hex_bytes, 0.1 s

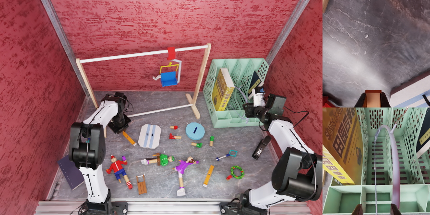R 466 676 570, -5 56 83, 100 0 6, 29. L -197 800 485, 1 100 3, 71 -3 71, 16. Camera 890, 1 77 63, 100 -2 0

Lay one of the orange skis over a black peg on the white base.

800800800800800800AB87EA88E7F68097FC8E2FFF
